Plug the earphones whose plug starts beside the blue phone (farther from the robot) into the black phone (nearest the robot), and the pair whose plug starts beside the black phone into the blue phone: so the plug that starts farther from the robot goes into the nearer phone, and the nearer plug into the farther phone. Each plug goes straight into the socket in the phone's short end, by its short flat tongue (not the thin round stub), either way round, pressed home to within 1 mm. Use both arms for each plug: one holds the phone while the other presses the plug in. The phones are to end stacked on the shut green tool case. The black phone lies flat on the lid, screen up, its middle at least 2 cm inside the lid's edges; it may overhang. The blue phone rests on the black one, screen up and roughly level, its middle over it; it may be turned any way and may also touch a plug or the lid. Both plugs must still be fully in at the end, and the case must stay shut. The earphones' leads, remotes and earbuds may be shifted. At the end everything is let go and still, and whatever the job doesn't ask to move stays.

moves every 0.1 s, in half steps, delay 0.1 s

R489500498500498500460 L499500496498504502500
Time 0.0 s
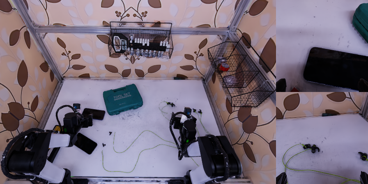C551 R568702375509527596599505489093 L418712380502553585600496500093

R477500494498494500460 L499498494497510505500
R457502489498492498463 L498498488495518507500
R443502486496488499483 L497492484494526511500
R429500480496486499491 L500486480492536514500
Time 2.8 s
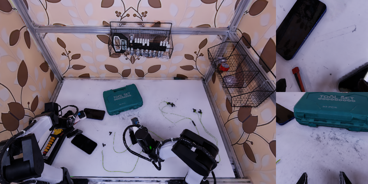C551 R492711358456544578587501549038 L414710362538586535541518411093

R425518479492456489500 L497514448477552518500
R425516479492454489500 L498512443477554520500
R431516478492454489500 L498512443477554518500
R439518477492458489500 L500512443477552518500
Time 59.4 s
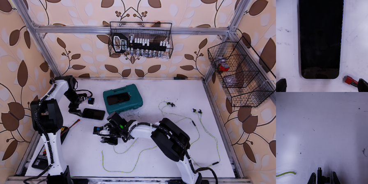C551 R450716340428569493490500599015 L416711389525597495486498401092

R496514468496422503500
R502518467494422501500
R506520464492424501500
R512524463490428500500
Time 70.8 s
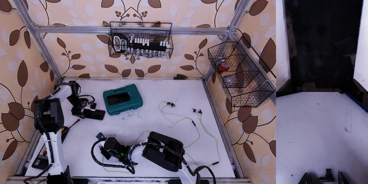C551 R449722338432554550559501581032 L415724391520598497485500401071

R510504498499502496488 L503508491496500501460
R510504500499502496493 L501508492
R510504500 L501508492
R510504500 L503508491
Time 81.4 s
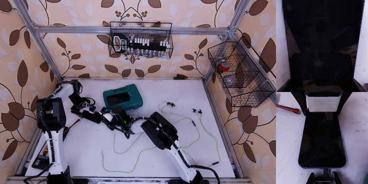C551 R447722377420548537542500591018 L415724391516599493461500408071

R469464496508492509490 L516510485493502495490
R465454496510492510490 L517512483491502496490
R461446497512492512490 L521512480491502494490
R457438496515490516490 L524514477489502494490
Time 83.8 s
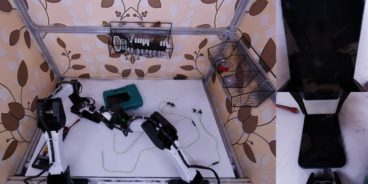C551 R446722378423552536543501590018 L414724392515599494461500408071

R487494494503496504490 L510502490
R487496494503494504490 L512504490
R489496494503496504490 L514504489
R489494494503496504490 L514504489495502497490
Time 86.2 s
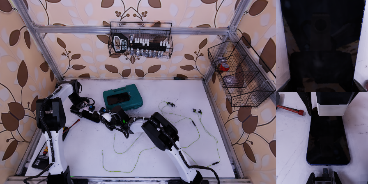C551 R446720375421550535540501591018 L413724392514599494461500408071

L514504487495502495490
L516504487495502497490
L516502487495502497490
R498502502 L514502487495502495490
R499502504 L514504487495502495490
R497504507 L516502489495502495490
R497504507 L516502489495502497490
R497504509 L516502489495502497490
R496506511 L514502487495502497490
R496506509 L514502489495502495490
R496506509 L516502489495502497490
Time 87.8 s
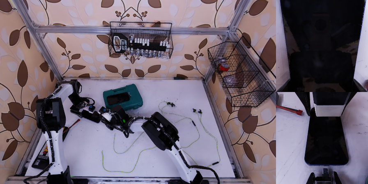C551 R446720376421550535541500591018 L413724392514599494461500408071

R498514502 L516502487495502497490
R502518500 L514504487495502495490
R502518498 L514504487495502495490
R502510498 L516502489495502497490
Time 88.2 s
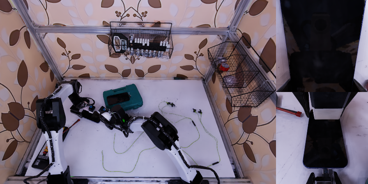C551 R445720377421550535541500591018 L413724392514599494461500408071

R500504498 L516502489495502497490
L516502487495502497490
L514502487495502495490
R500504498 L514502489495502495490
R500508498 L514502489495502497490
R500508498 L514502489495502497490
R500508498 L514502487495502495490
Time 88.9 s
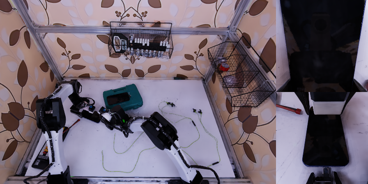C551 R446722377421551535541501591018 L413724392514599494461500408071

R498504498 L514502489495502495490
R494502501 L516502487495502497490
R492500501 L516502489495502497490
R491500504 L514502487495502495490
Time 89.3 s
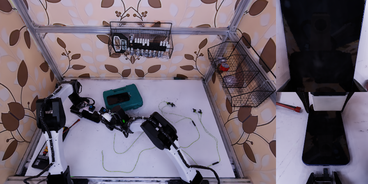C551 R446722377421551535541501591018 L413724392514599494461500408071

R491500504 L514502487495502495490
R491500506 L514502489495502497490
R487494506500500502490 L516504487495502497490
R481486508503500504490 L514504487495502497490
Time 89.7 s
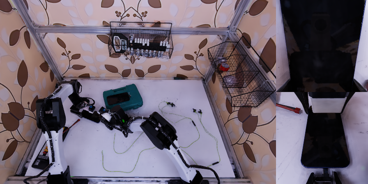C551 R445722377421551535540501591018 L413724392514599494461500408071

R477478508505498507490 L514506485493502495490
R473468507510498510490 L515508483493502495490
R472466505510498508490 L515508483493502495490
R474464505510498508490 L517508483493502495490
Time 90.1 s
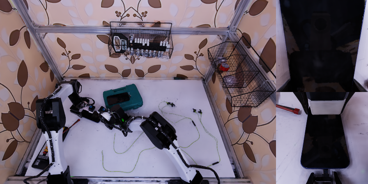C551 R444722378421551534540501591018 L413724392513599495461501408071

R469454506510498508490 L517510483491502496490
R465446506512496510490 L517512481491502496490
R460440505515496514490 L517512481491502496490
R458434506517496517490 L519514480491502494490
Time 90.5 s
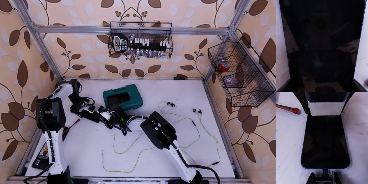C551 R444722378422553533540502592018 L413724392513599495461501408071

R458434506517496517490 L518514478491502494490
R458434506517496517490 L518514478491504494490
R463444507515498514490 L519512480491504494490
R467454506512498512490 L521510480491504494490
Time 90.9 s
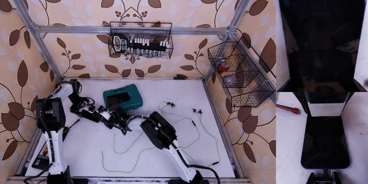C551 R444722378422553533540502592018 L413724392513599495462501408071

R469462506512498510490 L521508480491502494490
R470468505510500508490 L521508482493502493490
R474474505509500506490 L521506482493504493490
R477480506507500505490 L521506482493504493490
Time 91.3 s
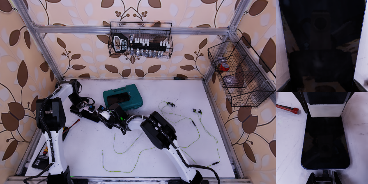C551 R444722378423554533540502592018 L412724392513599495462501408071

R479484506505500503490 L521504482493504493490
R481490506504502501490 L523504482492504491490
R483492505 L523504482492504491490
R482492503505502503490 L525504481492504491490
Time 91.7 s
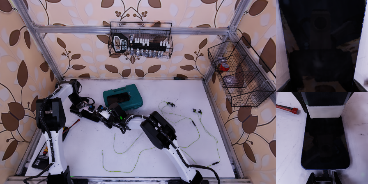C551 R444722379423555532540503591018 L412724393512599496462501407071

R482492503507502503490 L525504481492504491490
R484492503507502503490 L525504481492504491490
R484492503507502503490 L525504481492504491490
R484492503507502503490 L525504481492504491490
R484492503505500503490 L525504481492504491490
R482492503505500503490 L525504481492504491490
R484492503507502503490 L525502481492504491490
R484492503507502503490 L525502481492504491490
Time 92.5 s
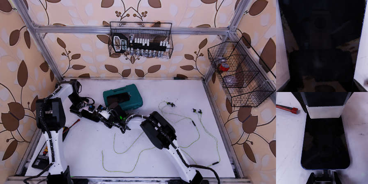C551 R444722379424556532540503591018 L412724393512599496462501407071

R484492503507502505490 L525504481492504491490
R478482502510496508490 L529504481490504488490
R472472501515492514490 L533506478487502484490
R466462502518492519490 L538506477485504484490
R462452503521492525490 L544506472485504482490
R460446501519492527490 L549506467482504479490
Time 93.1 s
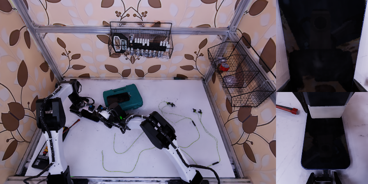C551 R443722379423554533540501592018 L412724393512599496462501407071

R457438500521490527490 L556506461482504477490
R459440497518492523490 L558506461482504477490
R458440495518490523490 L562506458479506475490
R456440494518490523490 L563506456479506475490
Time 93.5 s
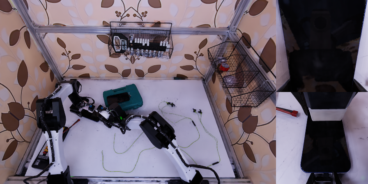C551 R442722380421552533539501592018 L412724393512599496462501407071

R456442494518490523490 L565506456479506473490
R456444492518490523490 L569506453477506474490
R453446490518490523490 L572506450477506472490
R455446490518490521490 L572506450477506472490
R455444490518490521490 L572506450477506472490
R462452491516492519490 L563506456479504475490
R468460494513494516490 L552506462482504479490
R475466494510494512490 L545504467485504482490
R479472494508494511490 L539504470485502484490
R481476495508496509490 L534504474487502486490
R481476493508496509490 L534504474487502486490
R485480495506496509490 L530504476488502490490
R489484496505498507490 L525504479490502492490
R491488496503498506490 L519504482493502493490
R495490497503498504490 L516504485493500495490
R493490497 L516504485493500495490
R493490497 L516504485493500495490
R493490495 L516504485493502495490
R493490495 L516504485493502495490
R493490497 L516504485493502495490
R493492497 L516504485493500495490
R493492497 L516504485493502495490
R495492497 L516504485493502495490
R495492497 L516504485493502495490
R493492497 L516504485493500495490
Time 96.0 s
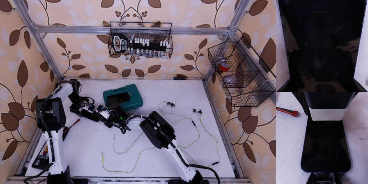C551 R442722380421552533539501592018 L412724393512599496462501407071

R495492497 L516504485493500495490
R495492497 L516504485493500495490
R495492497 L516504485493500495490
R495492497 L516504485493500495490
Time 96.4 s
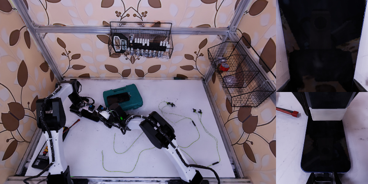C551 R442722380421551533539501592018 L412724393512599496462501408071

R495492497 L516504485493500495490
R495492497 L516504485493500495490
R496492499 L516504485493500495490
R496492499 L516504485493500495490
R496492499 L516504485493500495490
R496492499 L516504485493500495490
R496494499 L516504485493500495490
R496494499 L516504485493500495490
R496494499 L516504485493500493490
R496494499 L516504485493500495490
R496494499 L516504485493500495490
R496494499500500502521 L516504485493500495490
R496494499500500502521 L516504485493500493490
R498494498500500502517 L516504485493500493490
R512506508497504496500 L516504485493500493490
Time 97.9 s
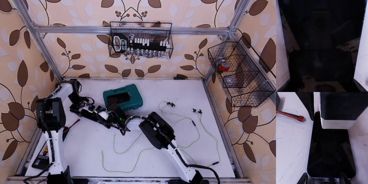C551 R440720378418548531536500593037 L412724393512599496462501408071

R522512518497508492500 L518504485493500493490
R522512518497508492500 L516504485493500493490
R528502511497508492500 L516504485493500495490
R538490505497506494500 L516504485493500495490
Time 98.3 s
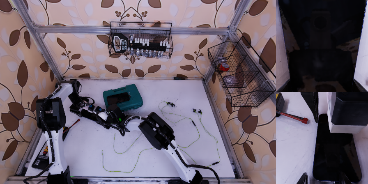C551 R439720377418548531535500594037 L412724393512599496462501407071

R548470495497508494500 L514470485493500495490
R556458484499508496500 L514436485493500495490
R555460480502520498500 L512436488495502495490
R554468482502530500500 L506440497
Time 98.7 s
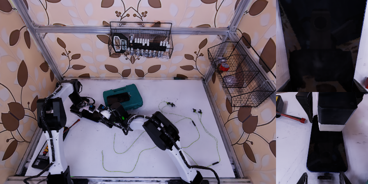C551 R445714376419549533538500593037 L413723391513599492462497408071

R553480488505542503500 L500452502
R547484489505550505500 L499458508506500497490
R543480490508556509500 L498458513510500498490
R544470494510558510500 L499458514510500498490
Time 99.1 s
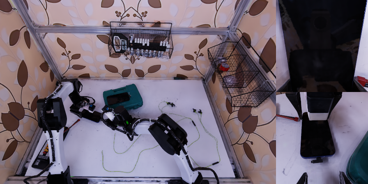C551 R453711373426548547553498585037 L414721390513598488462494408071

R549464501510562512500 L498450513510500498490
R556462504510564512500 L500438510508500499490
R558464504510564512500 L503422508508498499490
R561470499510564512500 L505412503506496499490
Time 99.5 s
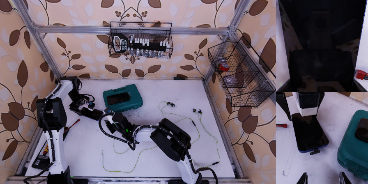C551 R458706371439543566572496569037 L414716392514599490462496408071

R563474499510564510500 L523420502504486499490
R564476496510564510500 L537430503502474500490
R562478497510560510500 L558450504502460500490
R562480497510556508500 L572464507502450500490
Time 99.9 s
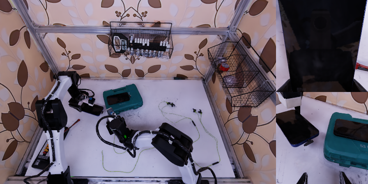C551 R463701369457537582588497548037 L417708393514599492468497405071

R558486496507548507500 L575470511502444502490
R554492496505544503500 L572468517506440501490
R548498493502536502500 L570466526508438501490
R542500494502530500500 L567466533513436502490
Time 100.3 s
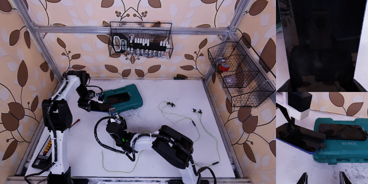C551 R468697369472531591596499530037 L429707393514599491490493401071

R531500494502522500500 L568466538514436501490
R524500496502516498500 L570472538513436502490
R520500496502512498500 L570474540513436502490
R515500495500510498500 L569480542511436502490
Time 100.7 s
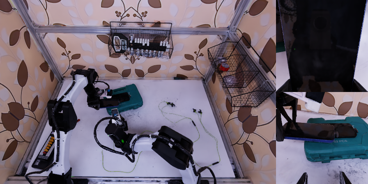C551 R471697369479531593598499522037 L441703395514599497517495402071

R513500496500508498500 L562496538507438503490
R511500496500506498500 L557504532503438506490
R508500497 L546506528503444506490
R506500499 L540500529505448507490
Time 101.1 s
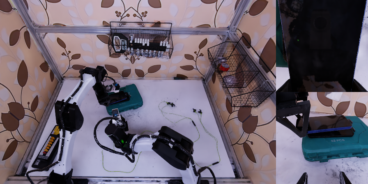C551 R472697369482531593598499520037 L453701398515599502543495410071

R506504499 L521498527507462507490
R504504499 L513504528507468507490
L509512525507474507490
L505512526509482504490
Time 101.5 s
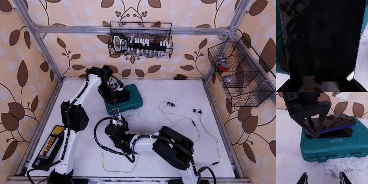C551 R472697369483530594598499518037 L459701398513599502559494419071

L499516527509486504490
L499520527511492504490
L499522529513494504490
L499518529513496504490
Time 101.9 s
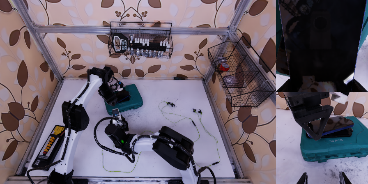C551 R472697368483530594598499518037 L459704398512599501562493422071

L500504533517498503490
L500500533519498503490
L499502529517498503490
L499506529517498503490
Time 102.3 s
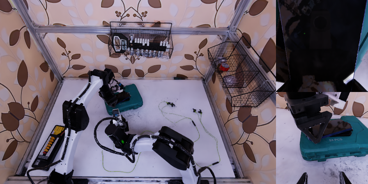C551 R473697368483531594598498518037 L459707398512599500563493422071

L499504529515498503490
L499504529515498503490
L499504529515500503490
L499504529515500503490
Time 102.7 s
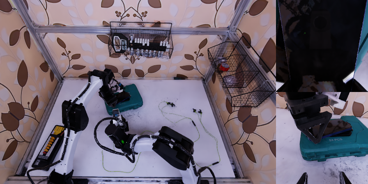C551 R473697368483531594598498518037 L459707398512599501563493423071

L499504527515500503490
L499504527513500504490
L498502525513500504490
L498502523511498504490
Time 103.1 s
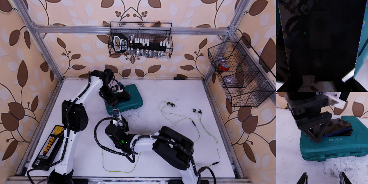C551 R473697368483531594598498518037 L459707399512599504563495422071

L499502516507498503490
L499500508
hold
hold
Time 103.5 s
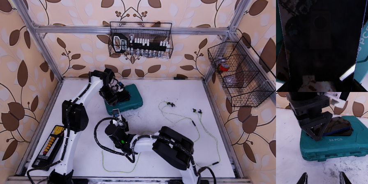C551 R473697368483531594598498518037 L459707401510599507563499422071

hold
hold
hold
hold
hold
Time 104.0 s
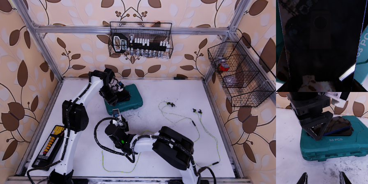C551 R473697368483531594598498519037 L459707402510599508563500423071

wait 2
L499502496
hold
L500502498500500498522
L500502498500500498522
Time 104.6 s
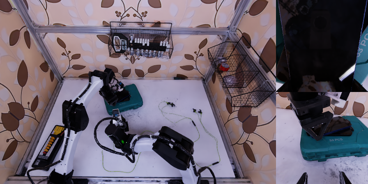C551 R473697368483531594598499519037 L459707402510599508563500423072

L499504496500500498520
L499504494
L499502494
L499502494
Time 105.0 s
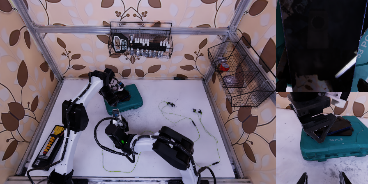C551 R473697368483531594598499519037 L459708402510599509563500423092

L499488494
L501476494
L501452492502502498500
L499434494
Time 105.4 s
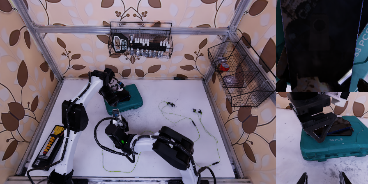C551 R473697368483531594598499519037 L459706402511599508563500423092

L489432474504500499500
L481428453
L474442434
L475436443508502499500
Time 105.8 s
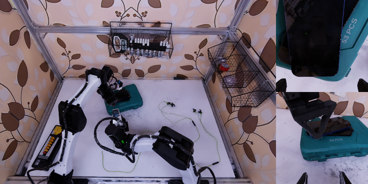C551 R473697368483531594598499519037 L457699394510599505563497423092

L481440463512502498500
L487450474514502497500
L491462483512502498500
L489470484510502498500
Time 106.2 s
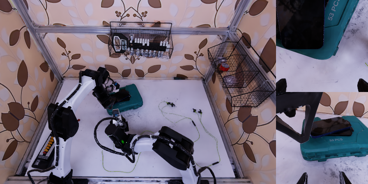C551 R473697368483531594598499519037 L454694388511599507563498423092

L492468489510502498500
L495468495510502498500
L493466497510502498500
L493468493508502499500
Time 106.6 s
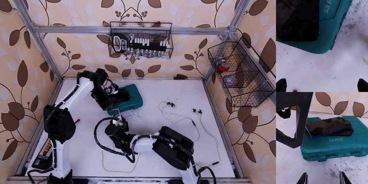C551 R473697368483531594598499519037 L453693385511599507563498423092

L492470489508502499500
L492468489508502499500
L493470495508502499500
L496472501510502498500
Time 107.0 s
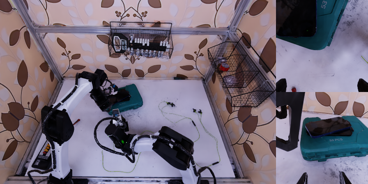C551 R473697368483531594598499519037 L453692383511599507563498423092

L496476503508502499500
L497476505508500499500
L497474507508502499500
L497474507508502499500
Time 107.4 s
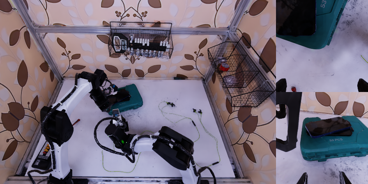C551 R473697368483531594598499519037 L452692382511599507563498423092

L497476505508502499500
L497478507508500499500
L497484507
L497494507
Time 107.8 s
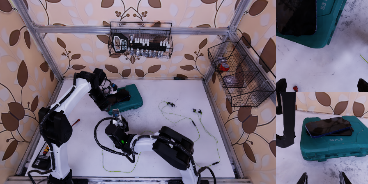C551 R473697368483531594598499519037 L452688382512599510563500422092

L497502505
L498504502
L498504502
L498504502
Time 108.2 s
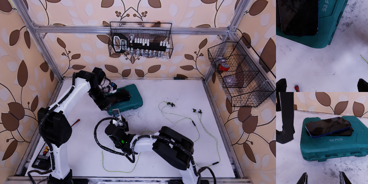C551 R473697368483531594598499519037 L452688383513599511563500422092

hold
hold
hold
hold
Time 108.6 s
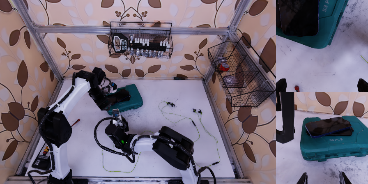C551 R473697368483531594598499519037 L452688383513599511563501422092

hold
hold
hold
hold
